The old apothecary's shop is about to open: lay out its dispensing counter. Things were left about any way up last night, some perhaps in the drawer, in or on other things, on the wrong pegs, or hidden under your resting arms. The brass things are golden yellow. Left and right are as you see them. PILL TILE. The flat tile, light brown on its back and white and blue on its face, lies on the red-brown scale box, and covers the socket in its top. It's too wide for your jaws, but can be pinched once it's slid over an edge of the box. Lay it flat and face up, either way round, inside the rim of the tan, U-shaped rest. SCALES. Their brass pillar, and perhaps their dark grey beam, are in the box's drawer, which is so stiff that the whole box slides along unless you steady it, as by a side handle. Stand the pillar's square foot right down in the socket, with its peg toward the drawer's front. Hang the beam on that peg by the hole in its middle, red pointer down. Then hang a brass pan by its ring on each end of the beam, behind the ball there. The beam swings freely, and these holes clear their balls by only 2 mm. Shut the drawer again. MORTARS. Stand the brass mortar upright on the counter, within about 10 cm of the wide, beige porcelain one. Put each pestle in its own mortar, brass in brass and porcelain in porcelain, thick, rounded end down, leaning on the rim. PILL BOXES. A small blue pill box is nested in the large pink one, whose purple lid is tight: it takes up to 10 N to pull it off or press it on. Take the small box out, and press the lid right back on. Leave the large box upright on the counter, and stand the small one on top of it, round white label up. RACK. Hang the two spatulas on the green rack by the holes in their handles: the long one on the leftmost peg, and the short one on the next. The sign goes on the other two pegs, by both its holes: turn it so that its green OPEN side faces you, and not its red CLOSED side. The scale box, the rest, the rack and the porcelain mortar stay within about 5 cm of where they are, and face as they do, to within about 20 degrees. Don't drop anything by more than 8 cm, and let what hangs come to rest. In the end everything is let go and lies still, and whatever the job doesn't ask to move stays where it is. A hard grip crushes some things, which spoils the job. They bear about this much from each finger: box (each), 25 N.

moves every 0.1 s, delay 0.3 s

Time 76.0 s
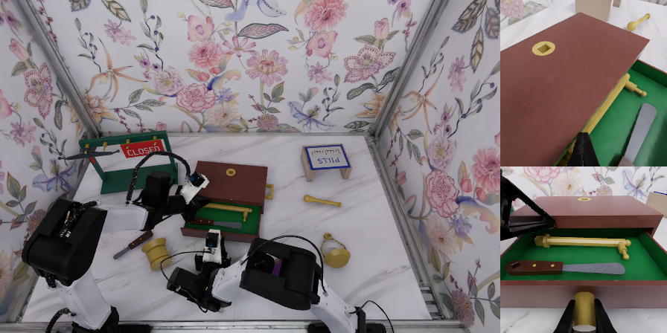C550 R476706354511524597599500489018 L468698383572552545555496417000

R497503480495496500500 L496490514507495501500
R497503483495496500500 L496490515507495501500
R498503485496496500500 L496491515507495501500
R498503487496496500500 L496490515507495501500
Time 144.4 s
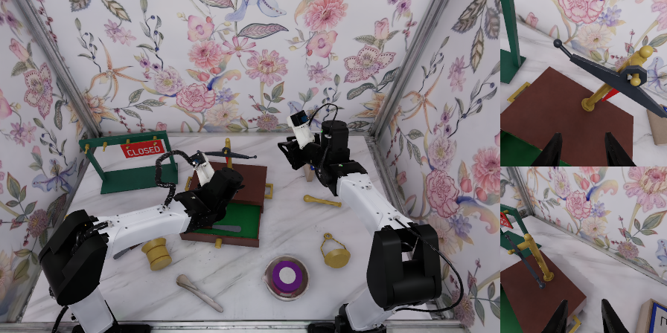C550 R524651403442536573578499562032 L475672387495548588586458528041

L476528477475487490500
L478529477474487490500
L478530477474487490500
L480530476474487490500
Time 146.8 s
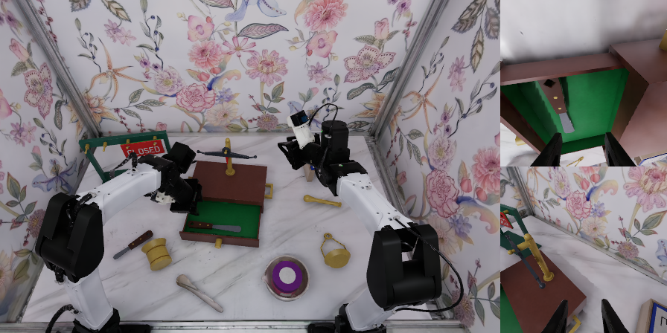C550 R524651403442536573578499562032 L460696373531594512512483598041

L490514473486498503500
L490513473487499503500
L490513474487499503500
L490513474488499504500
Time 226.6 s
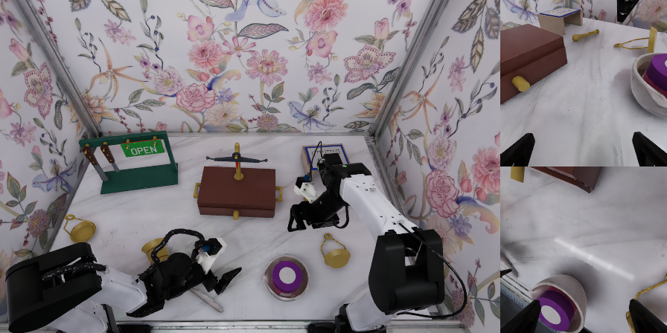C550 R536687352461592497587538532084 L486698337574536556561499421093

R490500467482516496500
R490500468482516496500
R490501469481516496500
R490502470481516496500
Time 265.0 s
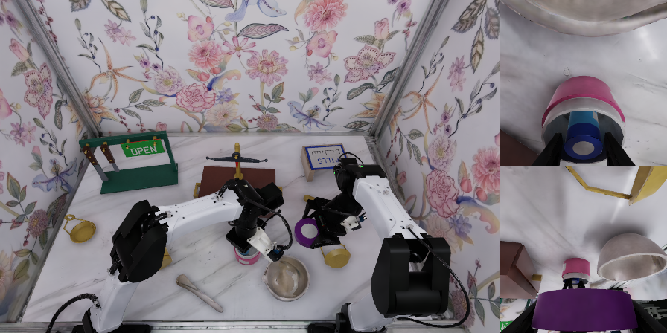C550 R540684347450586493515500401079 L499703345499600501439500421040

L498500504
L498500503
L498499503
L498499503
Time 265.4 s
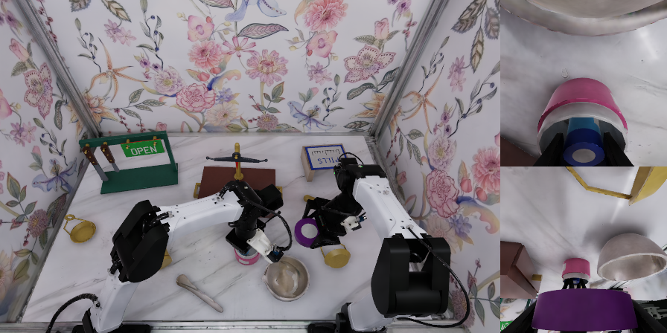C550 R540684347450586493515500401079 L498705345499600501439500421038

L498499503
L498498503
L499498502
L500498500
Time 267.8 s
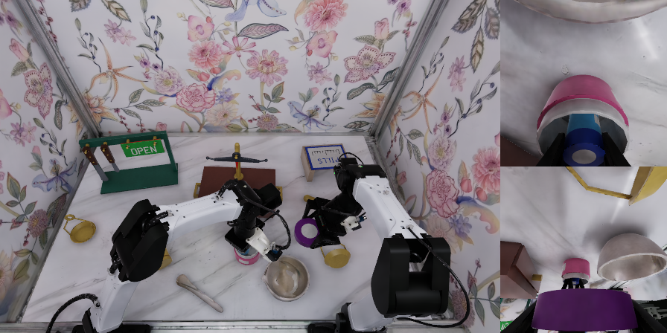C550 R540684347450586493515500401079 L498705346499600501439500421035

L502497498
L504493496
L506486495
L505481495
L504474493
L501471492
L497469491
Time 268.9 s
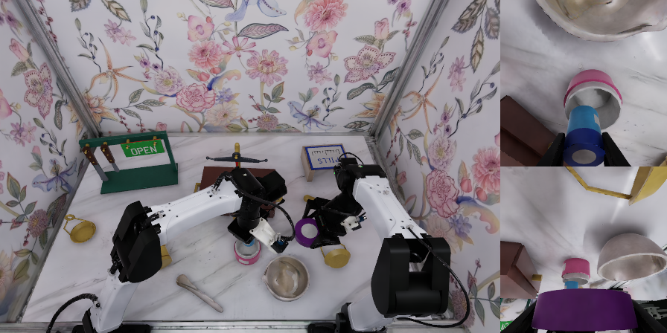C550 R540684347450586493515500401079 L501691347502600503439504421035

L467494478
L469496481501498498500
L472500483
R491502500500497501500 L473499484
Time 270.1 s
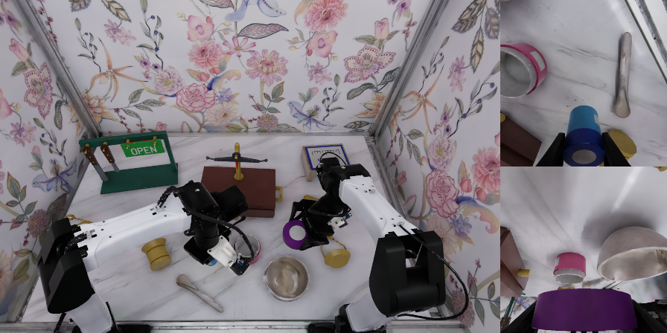C550 R530685345451586487528501404079 L476685330499600500440499420035

R456511504499489501500 L493502498
R457511503499489502500 L493503499
R458510503499490502500 L494503499
R471508502499494501500 L495503499
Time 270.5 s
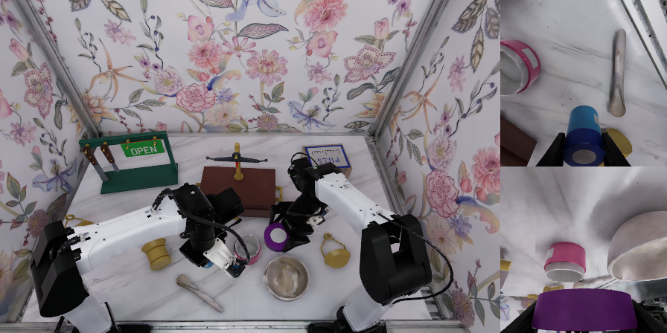C550 R519688345453586481539501408079 L474685329499600500440499420035

R476508502499495501500 L496503500
R479509502499495501500 L496503500
R478510502499495501500 L496503500
R479510500499495501500 L496503500
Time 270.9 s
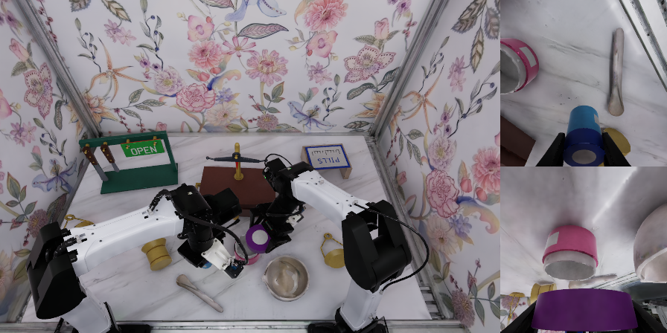C550 R506691346456586475552501414079 L473685328499600500440500420035

R484508500499496501500 L498503500
R489509501 L499502501
R493510502
R494512501
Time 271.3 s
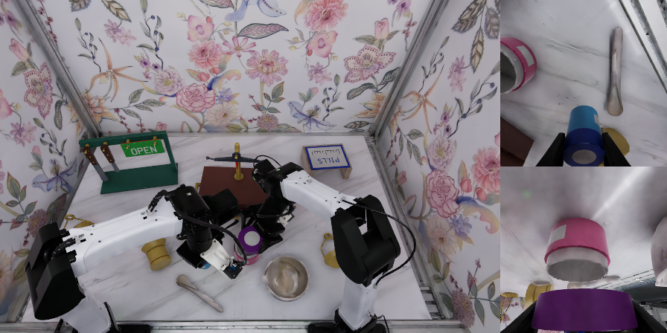C550 R501693346457586473556502417079 L472686328499600500440500420035

R495514500
R496515499
R497515497497499500500
R498514495496499499500
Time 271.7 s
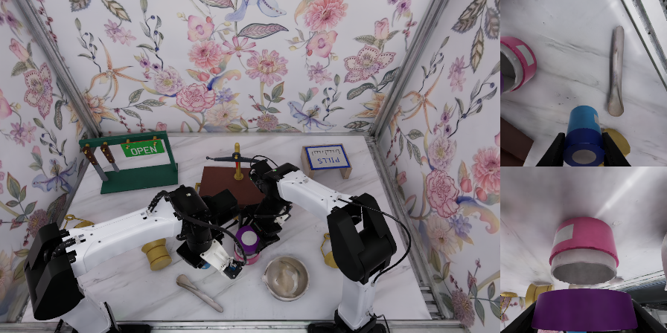C550 R499694347457586473557503418079 L472686328499600501441500420035

R499512494496500499500
R499510494496500499500
R499509494497500499500
R499509494497500499500
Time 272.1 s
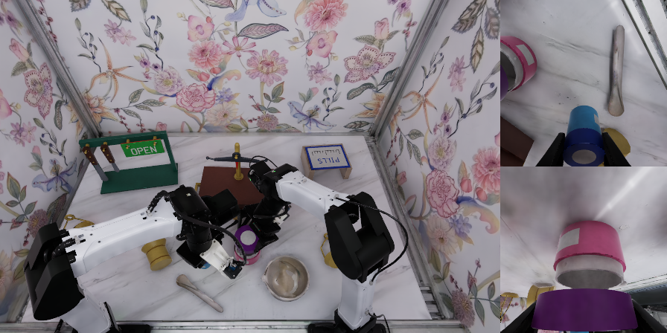C550 R498696348456586474557504418079 L472686328499600501441500420035

R499509494496500499500
R500508495497500499500
R500505497
R500502498
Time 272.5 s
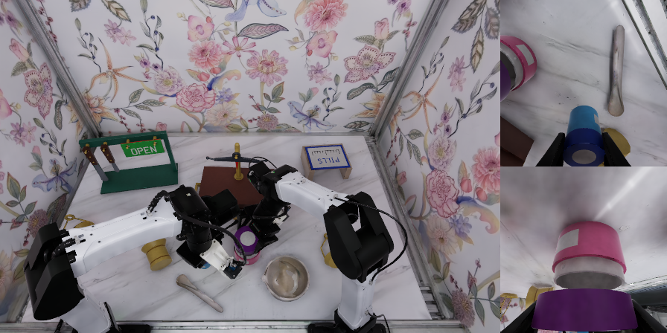C550 R498697347456586473557504418079 L472686328499600501441500420035

hold
hold
hold
R500502500
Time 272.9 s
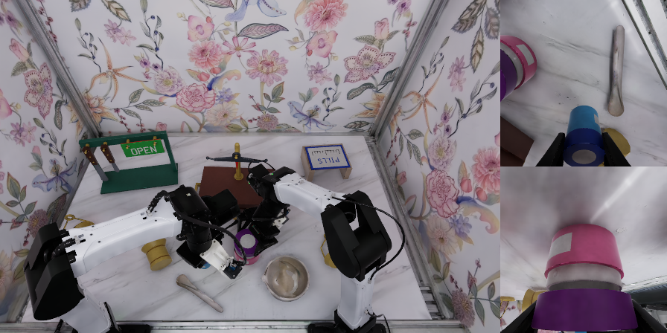C550 R498698346457586471557501418079 L472686328499600501441500420035

R499503500
R499505500499499501500
R499506499
R499506499
R500504500
R500503500
R500504500
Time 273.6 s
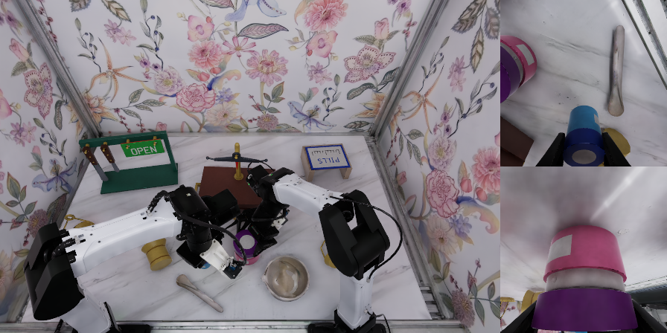C550 R497700346457585470557501418079 L472686328499600501441500420035

R500503500
R500502500
hold
hold
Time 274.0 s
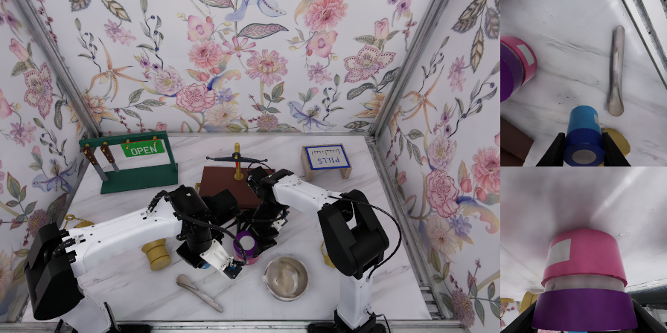C550 R497701346456585470557501418079 L472686328499600501441500420035

hold
R501504500
R500507500
R500508500
R501510501
R502513501
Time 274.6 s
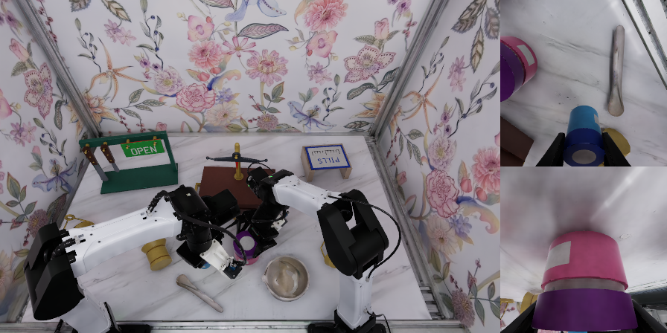C550 R497701346456585470557501418079 L472686328499600501441500420035

R502514501
R503513502
R503508502
R503508502
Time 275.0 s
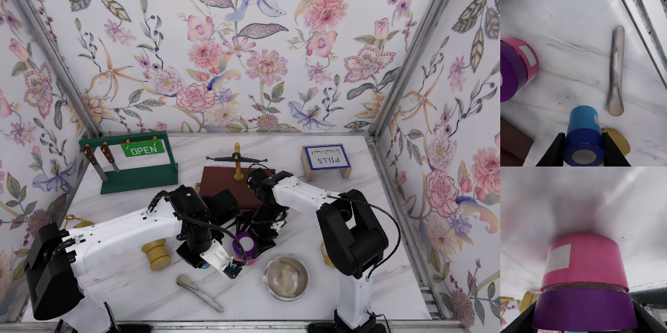C550 R497702346455584470557501418079 L472686328499600501441500420035

R503508502
R503508502
R503508502
R503508502
R503508502
R503508502
R503508501
R503508501
R503508502
R503508501
R502504501500500499500
R501499501500500500500
hold
R501500502
R501500502
hold
R501500501500500500515
R501500501500500500515
R500499501500500500510
R500496501
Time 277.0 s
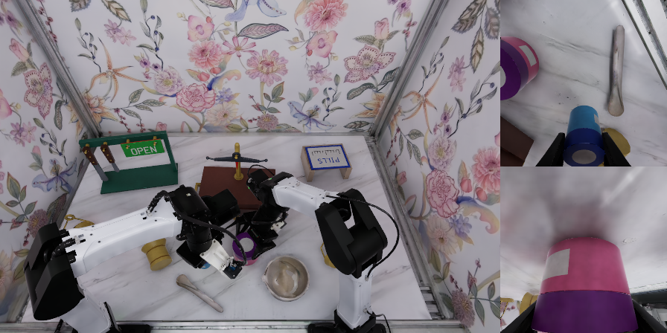C550 R497703346455584469557501418082 L472686328499600501441500420035

R500495501
R500495501
R500483500
R500470500
R511464508502504498495 L508499504
R522462515503508496495 L515499508
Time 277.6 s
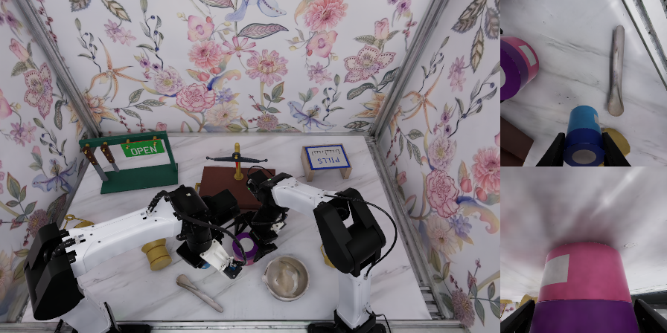C550 R497704345455584469558500418093 L472686328499600501441500420035

R529468516503509495500 L519499511
R535477518502511493495 L526500514
R538483519502512491495 L529501515
R541485521502513490495 L533501517
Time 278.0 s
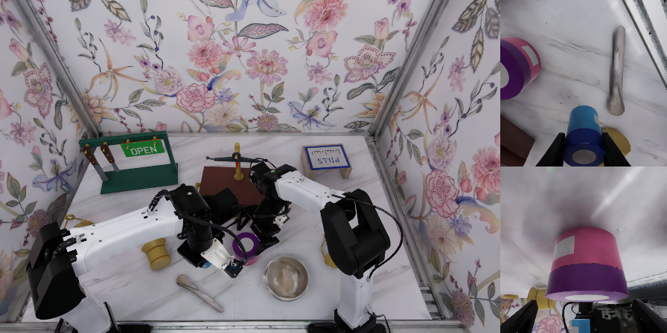C550 R498698347455584470556500417089 L472686328499600501441500419035

R531486517503510492495 L526501512
R531486517503510492495 L525502511499501500500
R533487518503511491495 L527501510
R539487522503513491495 L533501514
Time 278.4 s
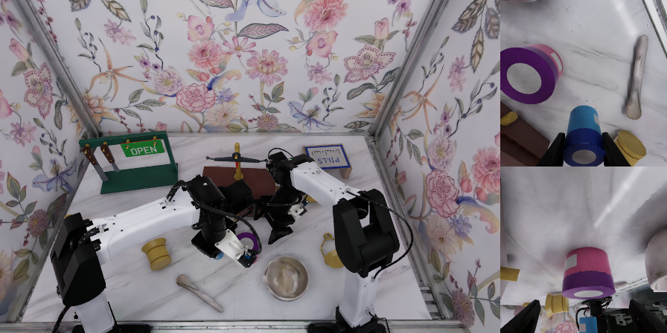C550 R511694355458588477544497410083 L481685335500600502441501419035

R533489519503511492495 L527503509
R533492518503511491495 L524505507
R534495518502512491495 L524504507
R539496522502514490495 L530503511499502500500
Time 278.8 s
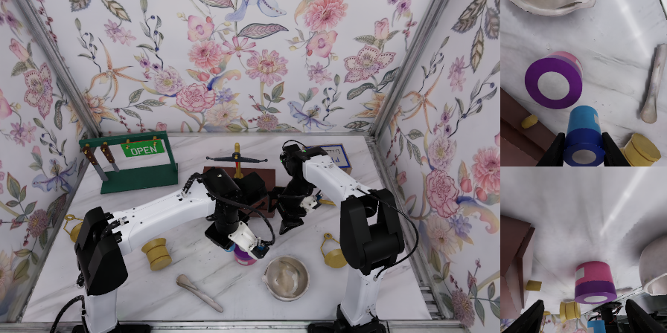C550 R521692361462591483534496406076 L489684340501600502441502419035

R532498519501512491495 L524505507
R532502519501511491495 L514508501
R534507519500512490495 L508509497498501501500
R539508523500514489495 L508510498
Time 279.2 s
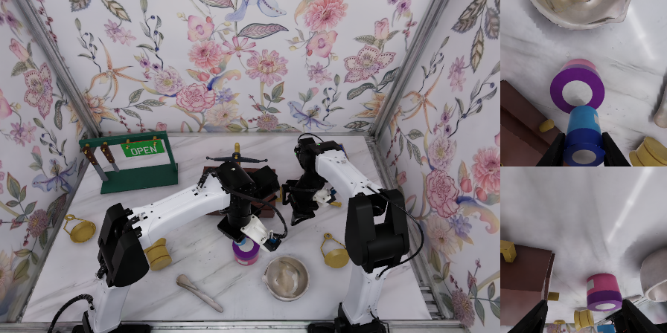C550 R531690367467594490523497403070 L496683344501600503441503419035

R533506520501512491495 L509510498
R533507521501512491495 L510511499
R533509522502512491495 L510512499
R538511527503513490495 L511513499
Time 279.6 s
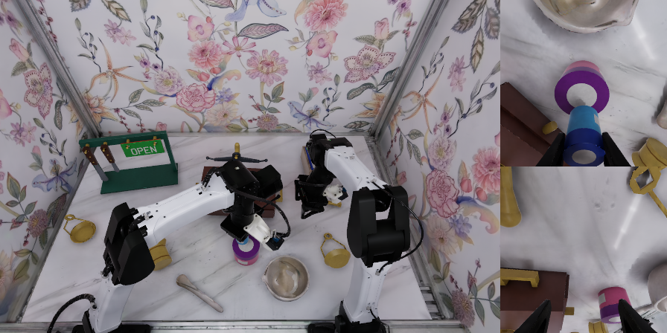C550 R540692373473596493513496401063 L497684344501600502441502419035

R533509522503512491495 L511512499
R533509523503512491495 L511511499
R531508523503511491495 L511511500
R531509524503511491495 L510511500
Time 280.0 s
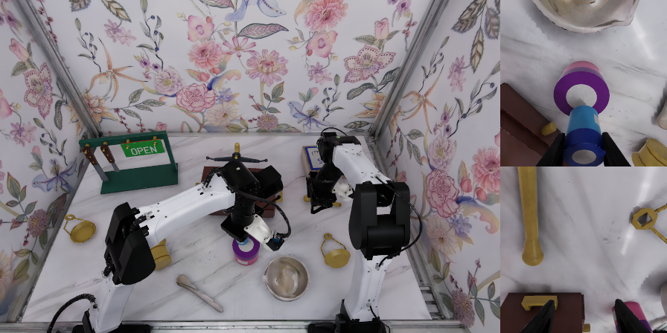C550 R548695377478598495504496400057 L497685344500600502441502419035

R530509521503511492495 L510511500
R523506516502509493495 L510511500
R519503515502507494495 L510511499
R517502514502507494495 L509509499
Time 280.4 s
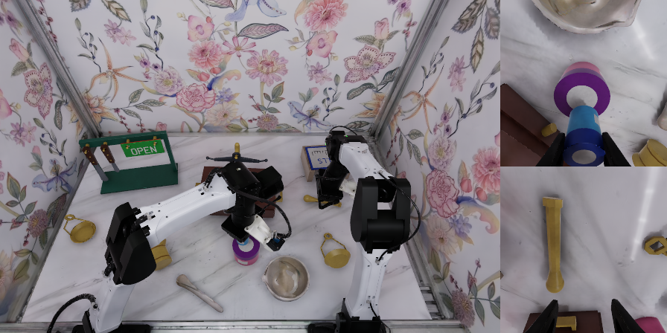C550 R557698383484599498494497400050 L497685344500600502441502419035

R517502513502507494495 L507504499
R517503511502506495495 L504499500
R516503511502506495495 L502497501
R515502511502506495500 L501497501
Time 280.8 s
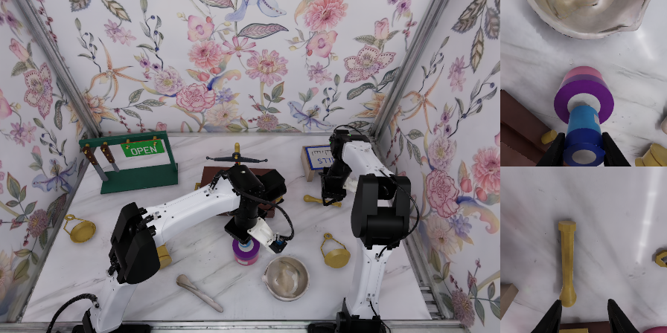C550 R562700386488599500488498401044 L499688344499600501440501420035

R515502511502506495500 L501498501
R513501510502505495500
R511501508502504496500
R509500507502504497500
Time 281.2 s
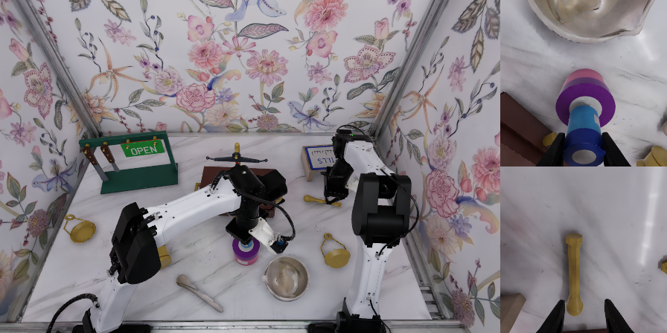C550 R565701388491600500484499401038 L500688344500600501440501420035

R508500506501504497500
R508499506501503497500
R507499505501503497500
R506500503501503497500
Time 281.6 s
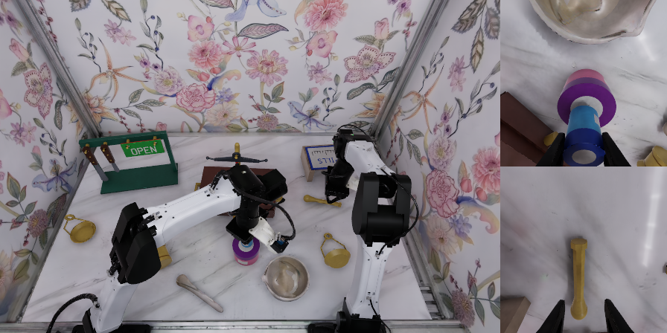C550 R566702389492600501483500401038 L500688344501600501440502420035

R504500502
R502500502
hold
hold
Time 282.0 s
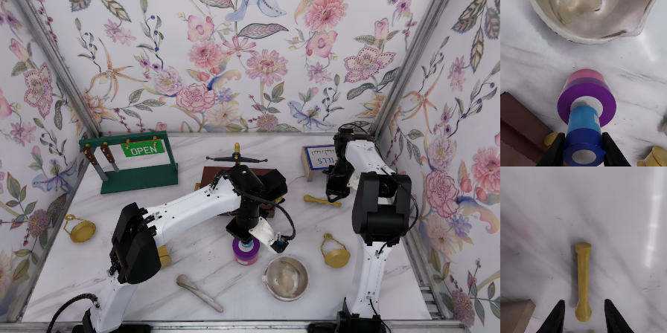C550 R568702390494600502481501402038 L500688344501600501440502420035

hold
hold
L498503500499500501500
L498506500
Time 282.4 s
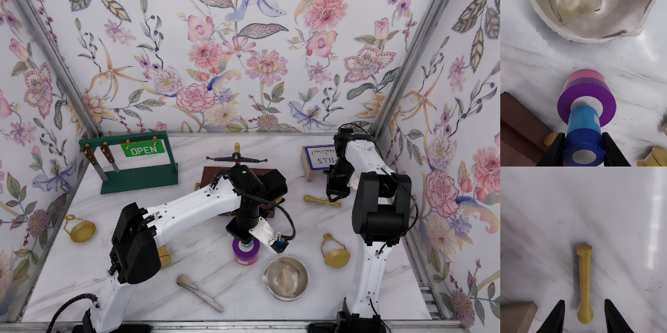C550 R568702390495600502480501402038 L500688344501600501440502420035

L497508499
L498510499
L498512498
L498510499
L498508499
L498506499
L498505499
L498505498498500501520
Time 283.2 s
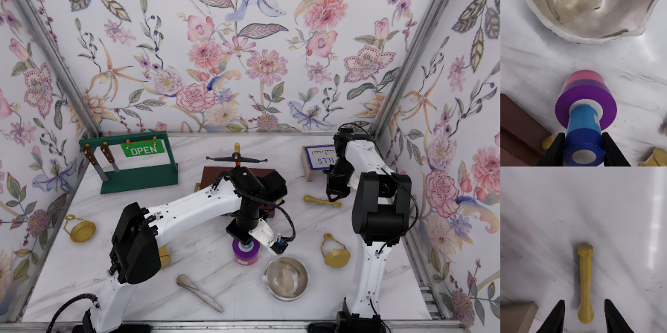C550 R568702390495600502480501402038 L500690344500600501440501420035

L498503499499500500520
L499501499499500500512
hold
hold
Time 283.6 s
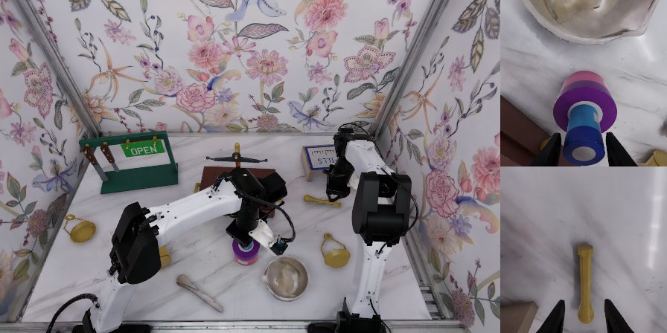C550 R568702390495600502480501402038 L500691344500600500440500420048

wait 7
L500487501502500498500
L500475501503500495500
L491464489504500495500
L482454478505499496500
L474456467504499498495
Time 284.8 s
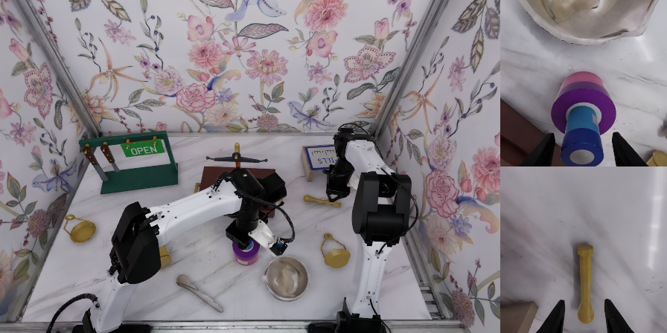C550 R568702390495600502480501402038 L499691344500600500440500420055

L470467462503498501495
L471481462502498504495
L472499465502498505495
L472509468502497505495
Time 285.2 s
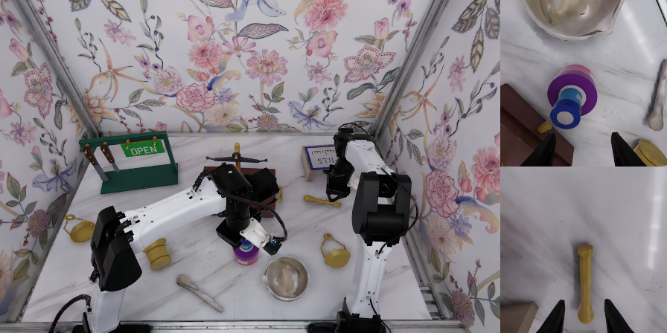C550 R568702390495600502480501402038 L495680338504600502441505419052

L474514471503497504500
L481518476504497501495
L486523480505498499495
L488527482505498499500
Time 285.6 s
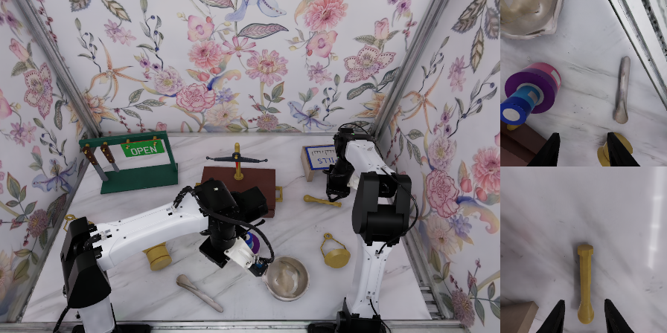C550 R568702390495600502480501402038 L485680325498600500442499419045

L491528485506498499500
L494525488506498498500
L497522491506498497500
L498517494505498496500
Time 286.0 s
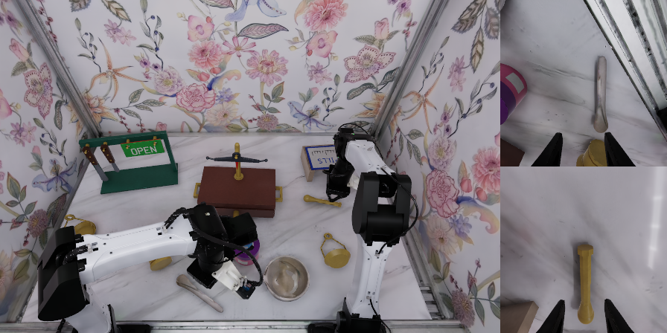C550 R568702390495600502480501402038 L477689316493600499443496418040

L501511497505499496500
L501508498505499497500
L501507498504500497500
L499507498504500498500
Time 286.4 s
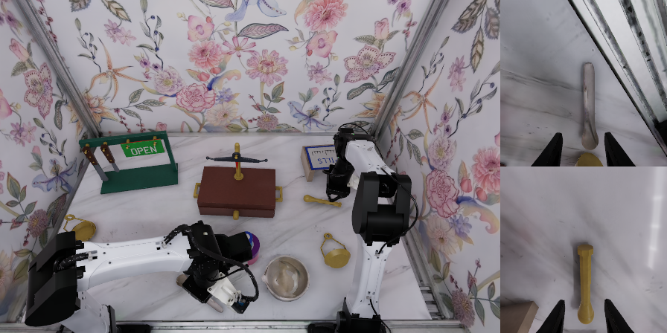C550 R568702390495600502480501402038 L474697312492600500444496417040

L498506498504500499500
L499505498504500499500
L499505497504500499500
L498506498504500499500
